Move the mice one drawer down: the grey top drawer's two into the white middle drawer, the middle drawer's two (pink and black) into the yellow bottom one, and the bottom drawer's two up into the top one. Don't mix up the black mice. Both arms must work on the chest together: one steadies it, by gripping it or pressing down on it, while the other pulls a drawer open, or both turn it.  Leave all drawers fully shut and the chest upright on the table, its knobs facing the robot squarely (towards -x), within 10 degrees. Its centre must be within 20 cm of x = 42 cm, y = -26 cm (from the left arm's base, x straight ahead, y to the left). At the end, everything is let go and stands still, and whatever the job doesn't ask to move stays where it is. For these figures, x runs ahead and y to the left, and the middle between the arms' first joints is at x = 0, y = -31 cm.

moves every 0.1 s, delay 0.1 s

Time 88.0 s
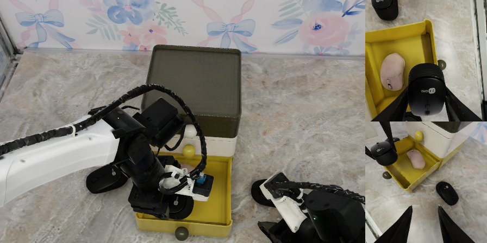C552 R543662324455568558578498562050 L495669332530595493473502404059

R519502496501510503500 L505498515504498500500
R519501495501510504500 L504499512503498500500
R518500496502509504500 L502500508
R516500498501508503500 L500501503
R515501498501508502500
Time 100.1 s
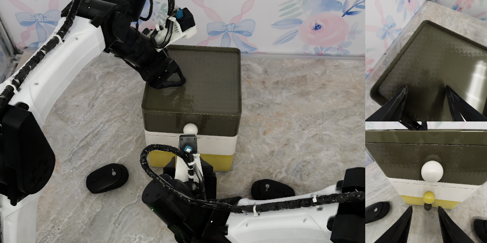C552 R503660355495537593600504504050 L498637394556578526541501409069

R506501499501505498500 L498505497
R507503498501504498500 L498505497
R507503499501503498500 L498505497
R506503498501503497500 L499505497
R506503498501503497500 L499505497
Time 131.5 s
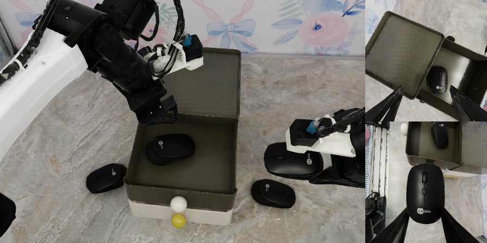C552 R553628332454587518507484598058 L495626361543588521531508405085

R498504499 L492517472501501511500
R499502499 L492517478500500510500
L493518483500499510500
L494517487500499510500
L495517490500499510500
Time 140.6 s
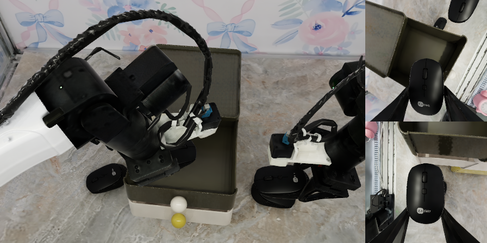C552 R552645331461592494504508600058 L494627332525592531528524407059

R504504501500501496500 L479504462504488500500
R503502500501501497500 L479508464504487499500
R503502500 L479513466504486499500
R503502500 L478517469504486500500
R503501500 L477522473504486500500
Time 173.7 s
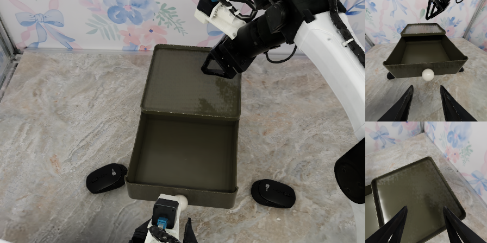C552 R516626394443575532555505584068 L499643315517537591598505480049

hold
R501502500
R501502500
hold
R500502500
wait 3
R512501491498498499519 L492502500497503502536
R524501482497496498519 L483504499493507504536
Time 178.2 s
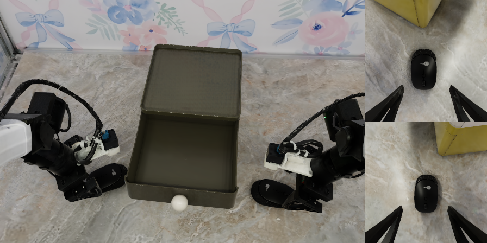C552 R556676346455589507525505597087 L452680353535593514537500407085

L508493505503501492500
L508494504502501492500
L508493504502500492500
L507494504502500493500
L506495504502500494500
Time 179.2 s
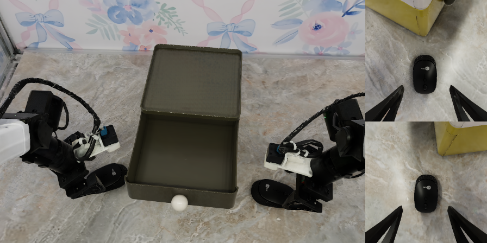C552 R556676346455589507525505597087 L454678355542589516537500407085

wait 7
R499503500 L501503501
R498506500500501501500 L502506504499499501500
R493515501 L506516506
R488524502 L509525507
R486527502 L511529505
R485525503 L510528504
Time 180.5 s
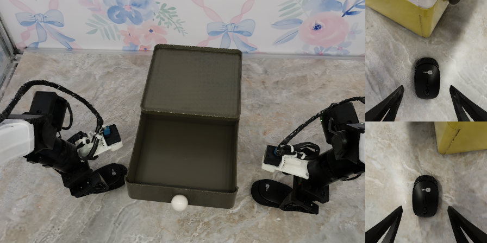C552 R555681347454589507525506597087 L456681356542589517538500407085

R489517504 L507521504
R493512504 L504516505
R496507502 L501512502
R498505500 L500509500
R499504497500501499495 L500508498499500501495
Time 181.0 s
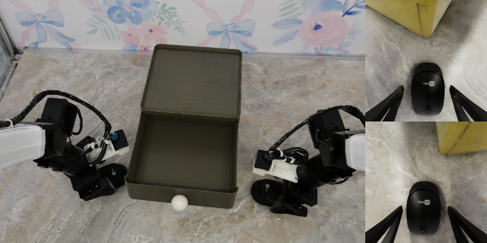C552 R552686349454588508526505597087 L458686358542589518538500407085

R499505496499500499495 L500508497498500501495
R499505495499500499490 L500508497498500502490
R499504496499500499490 L500508496498500502490
R500504496499500499490 L500507496498500501490
R500502498499501499490 L500505497499500501490
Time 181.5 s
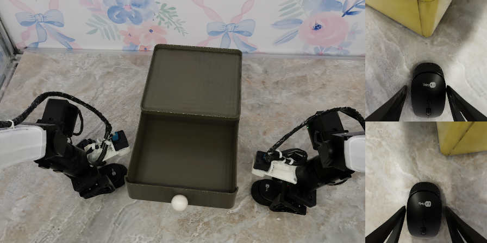C552 R551687348453588508525505597073 L458687358542589517538500408071

R501501499500501499490 L500502500499500501490
R501501500500500499490 L500501501500500500490
R502501500500500499490 L500500501500500500490
R501500501500500499490 L500499501500500500490
R501500501500500499490 L500499501500500500495
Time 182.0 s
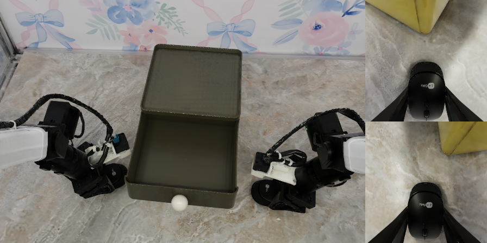C552 R551687348453588507526506596059 L458689357541590516538500408058

R501500501500500499495 L500499501500500500495
R501500501500500499495 L500499501500500500495
R501491501500500499495 L500490501500500500505
R501482501500500499505 L500481501
R501467502 L500466501
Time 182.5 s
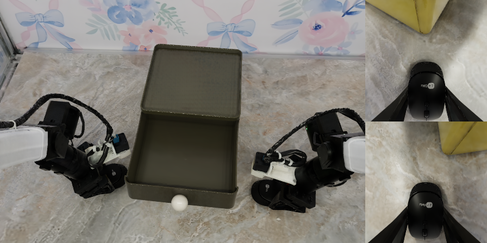C552 R551687348454589507526506596059 L458688357541590516538499408058

R499453503 L501453502
R498458502503500501500 L501459501
R498472500 L501473499
R499488495 L500489494
R499493496 L501494494
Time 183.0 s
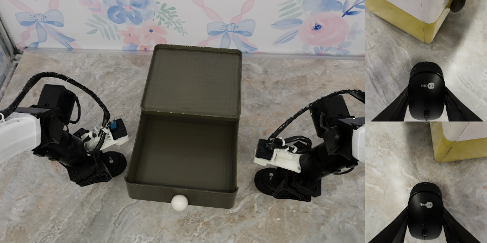C552 R552677349456589509526504596059 L458678358541590517538500408058

R498492499 L501493498
R497492500 L501492499
R497492501 L501492500
R497492502502500502500 L501492501
R498493503502500502500 L501494502
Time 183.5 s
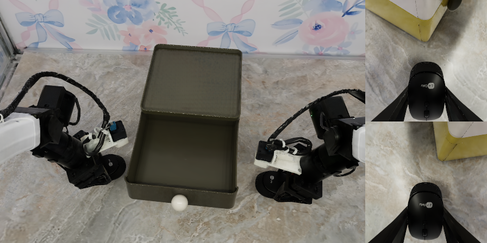C552 R552677348456590507526506596059 L458678357540590515538498408058

R498495503 L501497502
R498497502 L501498502
R498498501 L501499502
L501499502
hold
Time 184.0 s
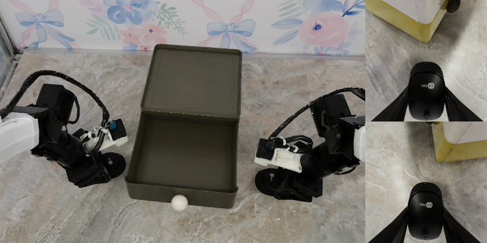C552 R552675348455589508526504596059 L458677357540590516538499408058

hold
hold
hold
hold
R500477499500505501500 L496482495500493499500
R500453498499510502500 L492463489500487499500
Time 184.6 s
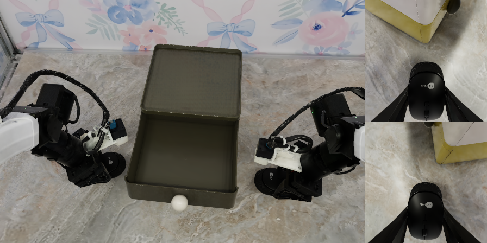C552 R551675348455589508527505596059 L458676357540590516539499408058

R499433497499514503500 L489447483500482499500
R497427494498517504500 L487441481499479500500
R493434487494519504500 L485446477496477501500
R489441483490520503500 L484453473493476502500
R480446484489522503500 L484456470492476503500
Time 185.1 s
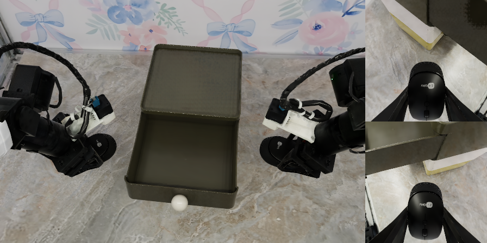C552 R549646350452585521542502591059 L456653354539587530556503417058

R474449488489525502500 L483456470493476503500
R470465491490524500500 L485462472493478502500
R469479496491524498500 L485468475493479502500
R470491501491524497500 L486474477493481502500
R481501507493520496500 L488486484494486503500
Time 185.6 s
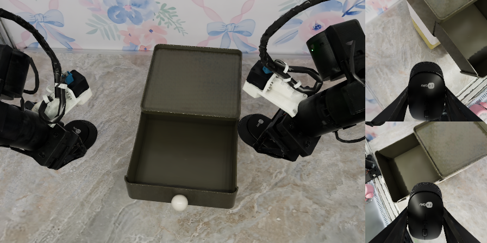C552 R534625345450583524559512580059 L453633346531588537575501434058

R479506511495519495500 L490496489495490503500
R474507511497519495500 L491504494496494503500
R464506512498518496500 L493505498497496503500
R472506513500515497500 L494503500499497503500
R472508516501516497500 L494503501500498503500
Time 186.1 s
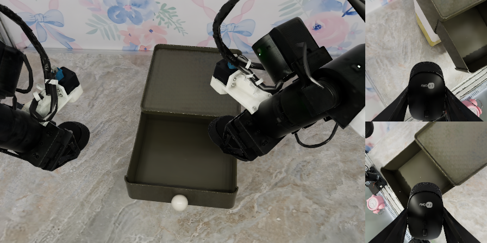C552 R521624343456587524571517569059 L451630342528589535580499441058

R468510517502517497500 L495502502500499503500
R461510517502516497500 L497502502
R467510516503514498500 L498501501
R474511518504514499500
R479510518504514499500
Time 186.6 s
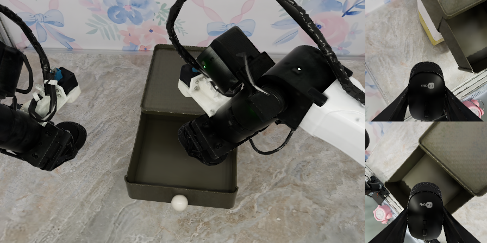C552 R508627343462589524579518558059 L450630342525590536581501442058

R477508517505512499500
R477508516505510499500
R481508516505509499500
R485507516505508499500
R486506516506507499500
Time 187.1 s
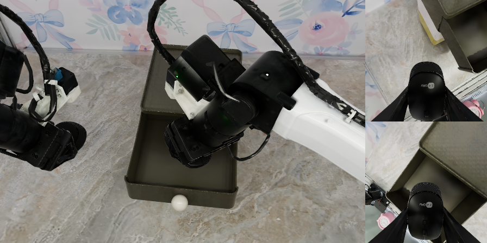C552 R502630344465590527584518550059 L450630343524590536582501442058

R486507515506506499500
R486507515506506499500
R486507515505506499500
R488506516506505499500
R491505515506504499500
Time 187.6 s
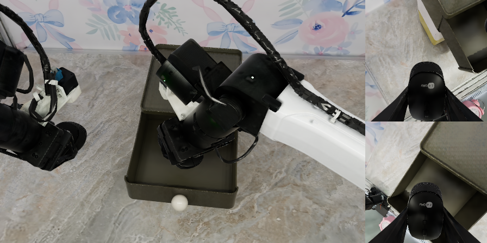C552 R499631344466590528587518547059 L450630343524590536581501442058

R493505514506503499500
R494504514506503499500
R494504514506503499500
R494505514506502499500
R495505512505502499500
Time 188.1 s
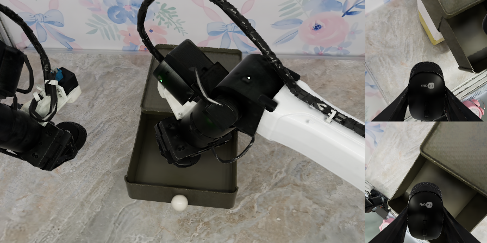C552 R498631346466589530587518545059 L450630343524590536581501442058

R497504508503501499500
R499502504
hold
hold
hold
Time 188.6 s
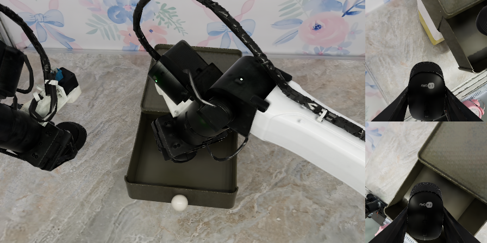C552 R497632348468588534588515544059 L450630343524590536581501442058

hold
R498506496
R496511494
R494520495
R494527497
R493528500
R491527502
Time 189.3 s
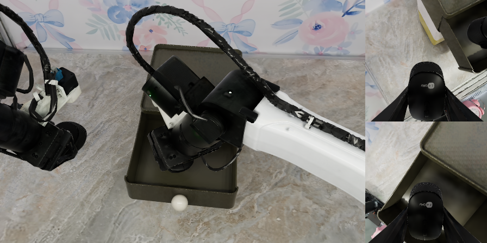C552 R495639347469589532588514546059 L450630343524590536581501442058

R491522503
R491519503
R494514503
R496510502
R498506501500501501514
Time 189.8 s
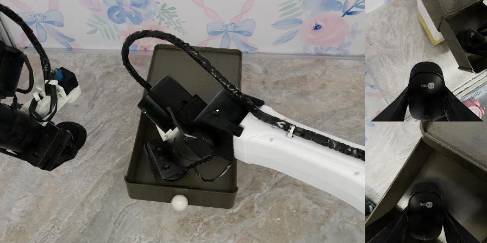C552 R492647347468589533588515546059 L450630343524590536581501442058

R500505500500501500511
R501505499500501499506
R503506498
R503507498
R504507498
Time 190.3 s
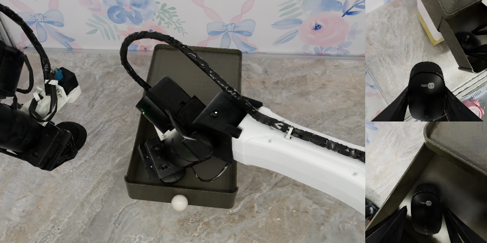C552 R491646348467588535588515546070 L450630343525590536581501442058

R504506499
R503504499
R505492499 L515499502
R507481499 L530498503
R510472499 L540498504
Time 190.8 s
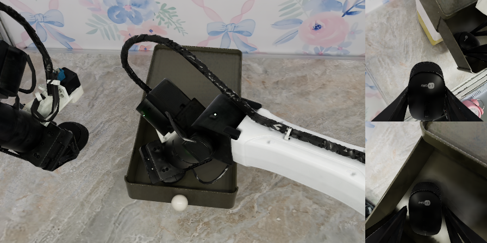C552 R492648347468589534588514545070 L453630342526590535580500440058

R514459499501500501495 L538497508500495500500
R520453497502500502495 L535496511501492500500
R526450495503500502490 L535496513502491500500
R523456495503500502490 L522497511503492500500
R530461491507499503490 L522497511503492500500
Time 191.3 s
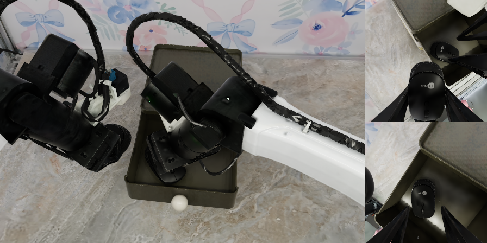C552 R496638346468588534588514544059 L471630341527591530576498435058

R537470487509499503492 L526496510504492500500
R546475484511499503495 L535495511504493501500
R534476490510499504500 L528497510503494500500
R531479493512499505500 L525497511503493500500
R532485493512499505500 L526497511504492500500
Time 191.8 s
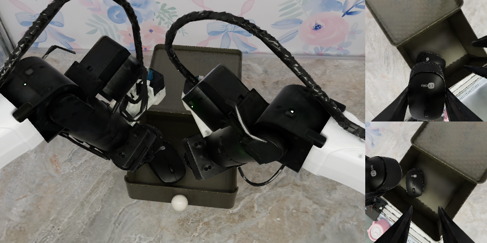C552 R509630340466585541588513546050 L484630341527591530577498436058

R540491488512500504500 L534496510504493500500
R531486493511500505500 L528498508504495500500
R529483493512500506500 L526499510504494500500
R531487493513500506500 L528500511504493501500
R538493488513499505500 L535500512504494500500
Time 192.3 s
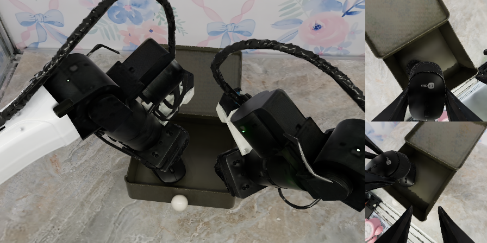C552 R522629334464579550588510547050 L496629341527591531578499437058

R531490492511499504500 L528502510504495501500
R529487493512500505500 L524507512504494501500
R530490491512500504500 L525509516504493501500
R536496487512500503500 L530511518505494501500
R531492490510500503500 L526511516504495500500
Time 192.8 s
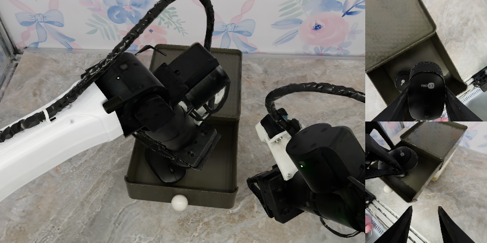C552 R535629327461571559587508548050 L509632343525592532579500438058

R526492492510500503500 L513506512504495500500
R523495493508500502500 L504499510504495500500
R521501492506499500500 L500495509505496499500
R519498493506500500500 L500497508505496500500
R516497493505499500500 L499500507504496501500
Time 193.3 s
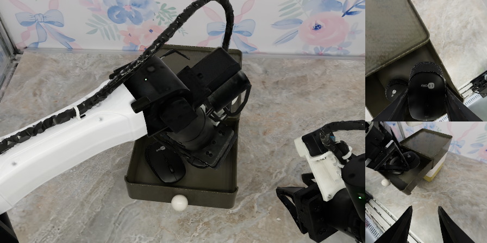C552 R545628323458562566587507548050 L514634344525591532579500439058

R514499494504499500500 L498500507504496501500
R513499494504499500500 L499500505503497501500
R511499494504499500500 L499501504
R510499494503499500500 L500502502
R511499494503499500500 L500502500
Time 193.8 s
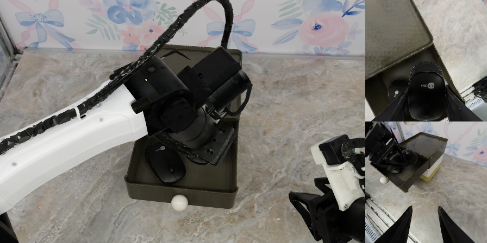C552 R549628321458558569587506548050 L514634346524590536581502442058

R509499496 L500503499
R507499496 L500503499
R503499497 L500503499
R502499497 L499503499
R502498497 L499503499
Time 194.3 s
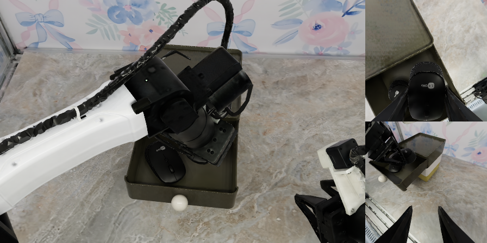C552 R551628320458558570588505548050 L514634346524590537581502442058

R502498497 L499503499
R501498497
R500499498
hold
hold
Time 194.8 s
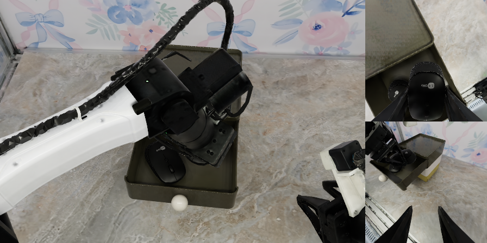C552 R552628319458557571587504549050 L514634346523590536581503442058

hold
R485503501498500499500 L500504501
R471506503496500498500 L500507502
R464508505494500497500 L500509503
R464507505496505499500 L501512507
R464501502500507504500 L502514511
R465495497503506507500 L502515513
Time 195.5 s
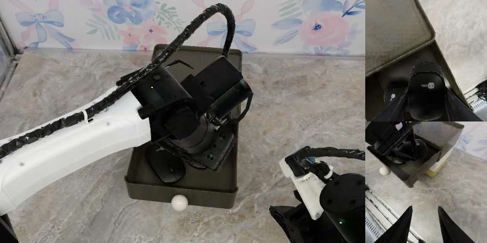C552 R540635318459567562584501554050 L514639346522591535581503442058

R466497496504508508500 L502515516
R467502495505510508500 L503517517
R468505494505509507500 L503516516
R468509496506510507500 L503514514
R467510497506510507500 L503511513
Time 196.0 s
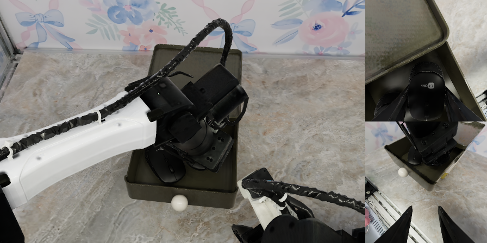C552 R526639312457566562583502555050 L514647351521591535582503442058

R468510498507509508500 L503508511
R465508505507508508500 L502505509
R463508513507507508500 L502504507
R471503514506506507500 L501502506
R482498511505504507500 L500501505500501499514
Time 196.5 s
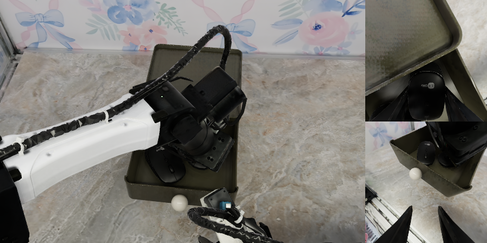C552 R512647311459562567585500552050 L515650353523590536581503442058

R493493508504504506500 L499500504500501499511
R497493507504503504500 L499500503500501499506
R500495506503503502500 L498501502
R501496506503503501500 L498501501
R501497505503503501500 L498500501
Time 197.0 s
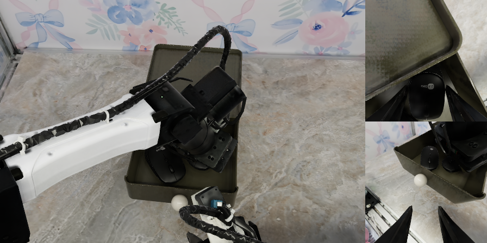C552 R509647313457559568586504551050 L515650354524590536581502442069

R501498503
R501500502
L495485495
L491472491
L485459487500500500510
